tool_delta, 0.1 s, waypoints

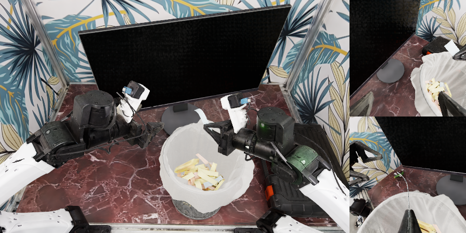R 91 529 408, -77 28 58, 64 32 69, 1. L -71 506 428, 66 39 64, 69 0 -72, 92. Camera 867, 0 76 65, 100 0 0

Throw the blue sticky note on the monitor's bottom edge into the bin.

R484492473490493497499 L500500500500500500501
